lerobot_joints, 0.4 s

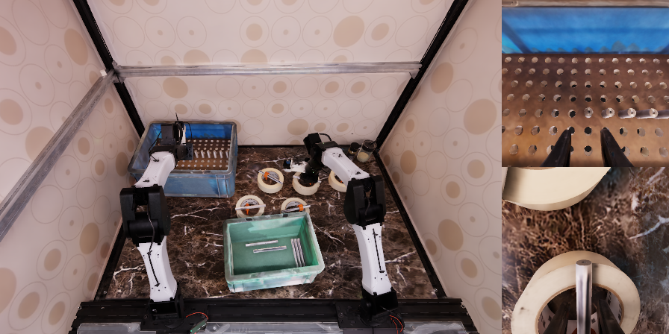R joints 13 139 122 -60 -4 -63, 513 -173 43, 21 12 -97, 95 -25 18, 25. L joints 4 118 100 -25 3 3, 572 335 161, 72 -1 -69, -1 -100 0, 31. Camera -126 66 886, 64 0 -77, -1 -100 0
{"right_j1.pos": 13.5, "right_j2.pos": 138.9, "right_j3.pos": 122.4, "right_j4.pos": -59.8, "right_j5.pos": -4.4, "right_j6.pos": -62.8, "right_grip.pos": 27, "left_j1.pos": 4.0, "left_j2.pos": 118.2, "left_j3.pos": 100.4, "left_j4.pos": -25.4, "left_j5.pos": 3.2, "left_j6.pos": 3.2, "left_grip.pos": 34}

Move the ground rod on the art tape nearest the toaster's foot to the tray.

{"right_j1.pos": 13.5, "right_j2.pos": 138.9, "right_j3.pos": 122.4, "right_j4.pos": -59.8, "right_j5.pos": -4.4, "right_j6.pos": -62.9, "right_grip.pos": 0, "left_j1.pos": 4.0, "left_j2.pos": 118.2, "left_j3.pos": 100.2, "left_j4.pos": -25.7, "left_j5.pos": 3.1, "left_j6.pos": 3.0, "left_grip.pos": 34}
